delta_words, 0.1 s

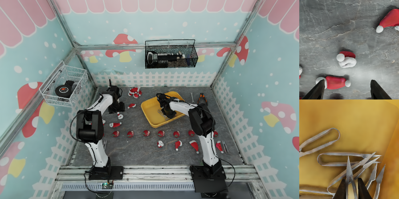R 155 858 529, 18 95 27, 68 7 -73, 16. L -239 790 517, 0 98 19, 98 -3 17, 65. Camera 884, 0 78 63, 100 0 0

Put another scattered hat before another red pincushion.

R left 7 up 48 near 7 tipaway 1 tipleft 1 close 5 L left 1 down 8 near 3 tipnear 3 ccw 1 tipleft 1 open 1
